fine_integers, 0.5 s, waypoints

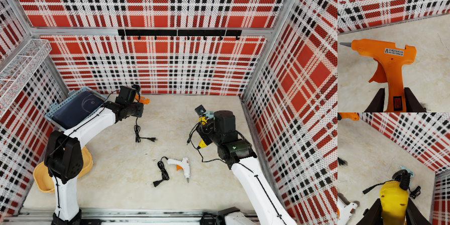R 338 -228 266, 81 16 -57, 43 -82 37, 31. L 512 79 164, 66 -22 -71, -28 -96 4, 26. Camera -116 -71 894, 64 -1 -77, 0 -100 1
33754,-22828,26609,25246,8808,13950,3113,51243,7865,16416,27589,-3790,11161,2639

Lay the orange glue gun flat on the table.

33756,-22826,26608,25239,8804,13966,0,52825,1557,6238,28934,487,12063,0
